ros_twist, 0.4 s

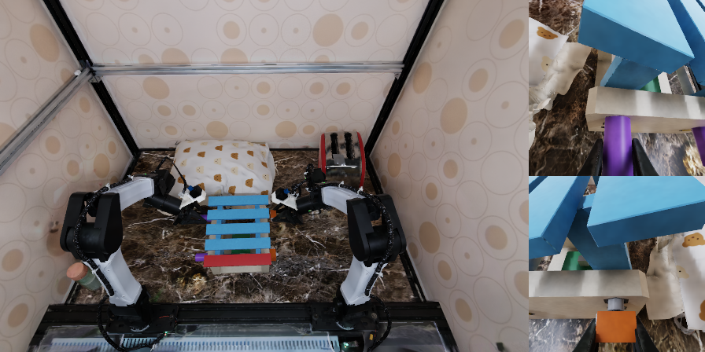R 301 -101 115, -4 87 -50, 100 3 -2, 31. L 294 151 113, -9 -82 -57, -98 -2 20, 25. Camera -151 -56 866, 64 -1 -76, -1 -100 0

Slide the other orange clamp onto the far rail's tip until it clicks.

right_twist: {linear: {x: -0.003, y: 0.022, z: 0.002}, angular: {x: 0.02, y: -0.01, z: 0.01}}
right_gripper: {position: 0.026}
left_twist: {linear: {x: 0.000, y: -0.002, z: 0.002}, angular: {x: -0.02, y: 0.00, z: 0.00}}
left_gripper: {position: 0.018}
